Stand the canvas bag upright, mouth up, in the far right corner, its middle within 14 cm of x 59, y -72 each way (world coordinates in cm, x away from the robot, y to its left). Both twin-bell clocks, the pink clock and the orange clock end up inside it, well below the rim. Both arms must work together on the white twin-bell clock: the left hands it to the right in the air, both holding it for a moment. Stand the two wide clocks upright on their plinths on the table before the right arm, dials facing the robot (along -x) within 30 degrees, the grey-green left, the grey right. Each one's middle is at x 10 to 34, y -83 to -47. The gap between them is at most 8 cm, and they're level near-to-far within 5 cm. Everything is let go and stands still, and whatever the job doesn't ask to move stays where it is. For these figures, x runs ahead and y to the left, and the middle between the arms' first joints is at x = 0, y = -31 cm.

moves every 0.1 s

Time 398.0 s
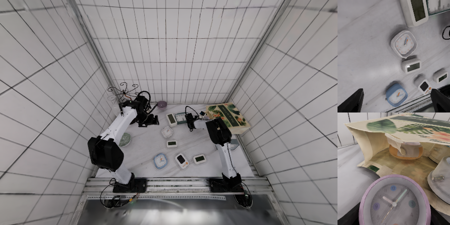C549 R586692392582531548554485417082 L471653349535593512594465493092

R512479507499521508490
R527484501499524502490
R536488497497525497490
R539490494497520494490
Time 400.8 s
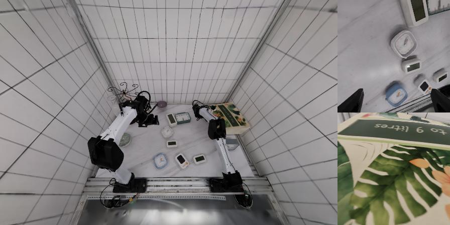C549 R609689398592536515521485403093 L471653349535593512594465493092

R498496501
R498497501
R498497501
R498497501
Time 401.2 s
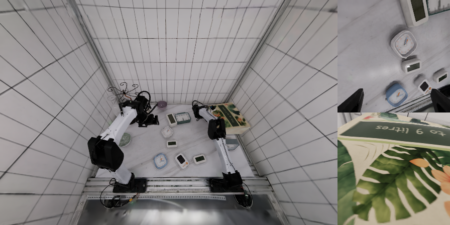C549 R609689398593534515521485403093 L471653349535593512594465493092

R499497501
R500496501
R500496501
R500496500
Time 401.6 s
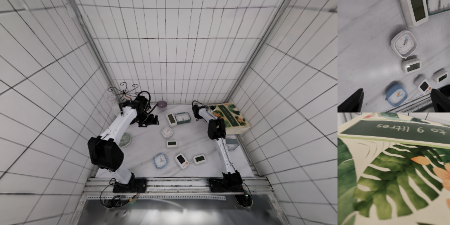C549 R609690398593534516522485403093 L471653349535593512594465493092

R500495500
R500495500
R500495501
R500495501
R500495501
R500496501
R500497500
hold
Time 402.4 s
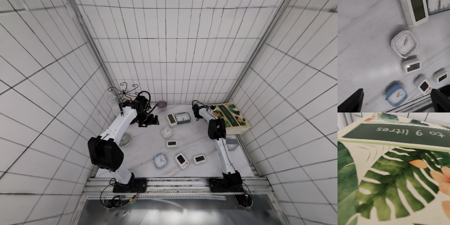C549 R609688398593534516522486403093 L471653349535593512594465493092

hold
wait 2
R490499498
R480498496500498500500
R469496494500496500500
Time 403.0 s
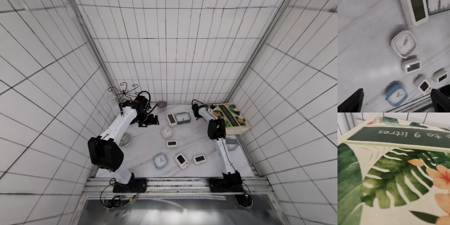C549 R606687398592534517522489403093 L471653349535593512594465493092

R461500491497494499500
R458496487497492499500
R460492486498491499500
R473491488500493500500
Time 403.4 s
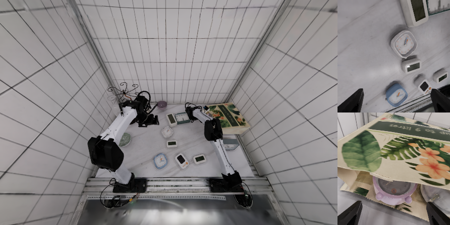C549 R592685394591534525532483407093 L471653349535593512594465493092

R475485490499492497492
R475482489496490494492
R480482486490489489482
R481480485486488486487
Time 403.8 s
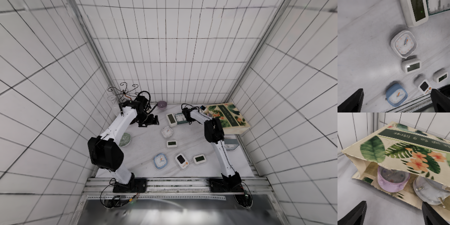C549 R584679390589531533541477412076 L471653349535593512594465493092

R486482486485489483480
R491485486483490482487
R494488486482490481480
R495490485481489481487
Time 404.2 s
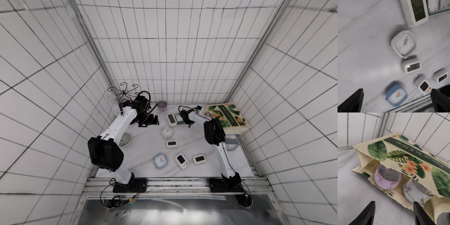C549 R581674385589523538545456422051 L471653349535593512594465493092

R496490486482489481487
R495489489483489481493
R495490492485489482500
R496492492484489482500
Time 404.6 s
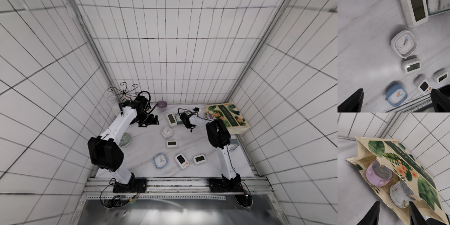C549 R580671379588515545543434439041 L471653349535593512594465493092

R497493493484489482500
R497492496486489483500
R497492498487489483500
R496491501487489484500
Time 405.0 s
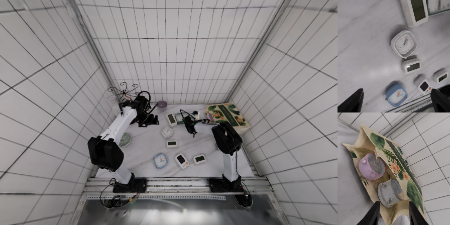C549 R582670373585510552537418456041 L471653349535593512594465493092

R497491501487488484500
R500489498485487483500
R502487496485486482500
R504486496485485483500
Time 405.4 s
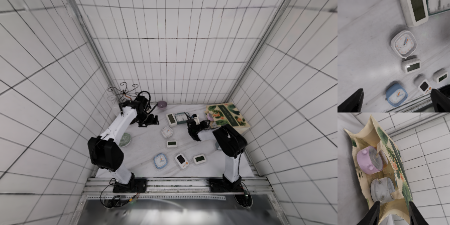C549 R584671370581506558523406477041 L471653349535593512594465493092

R506486498485484483500
R507486500486484484500
R507487503488484486500
R509490503489485487500
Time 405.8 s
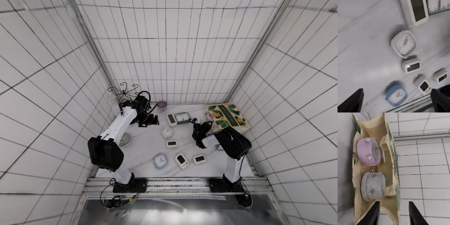C549 R587669366575505566508400499041 L471653349535593512594465493092

R506493505493487491500
R502498506495489493500
R500501507497490495500
R502504505497491496500
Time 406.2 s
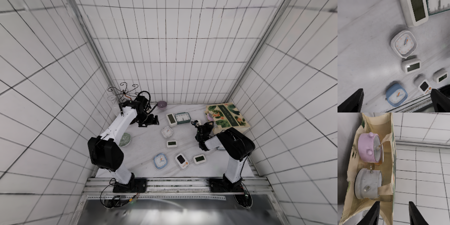C549 R589669365570505571498400508041 L471653349535593512594465493092

R503505505498492497500
R503505504498492497500
R503505504498492497500
R501504505499493498500
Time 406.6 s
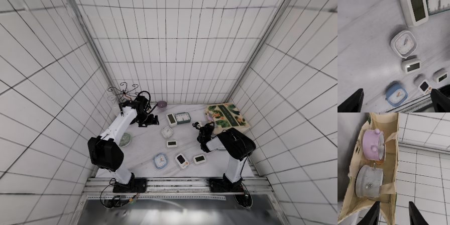C549 R591670364568506573493401514041 L471653349535593512594465493092

R499502506501494500500
R497500506503495501500
R497501506503495502500
R498501505503496502500
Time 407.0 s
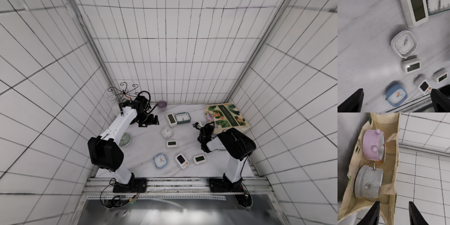C549 R591670365567506574492401515041 L471653349535593512594465493092

R498502505503496502500
R499502504502497502500
R499504503
R499505501
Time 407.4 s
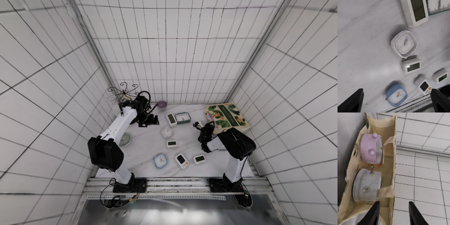C549 R591669366564505576493401512041 L471653349535593512594465493092

R500505500
R500503500
hold
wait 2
R509501512
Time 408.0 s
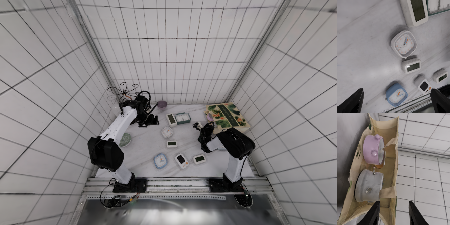C549 R591671366564505577493401513041 L471653349535593512594465493092

R518501524
R523501533501501500500
R521499537
R514499532
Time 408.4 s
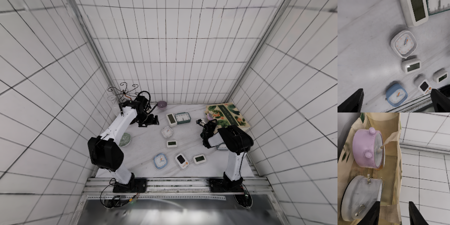C549 R600672374567505574495401511041 L471653349535593512594465493092

R511498528499497499500
R505498518498497498500
R502499511498498498500
R499501505497499498460
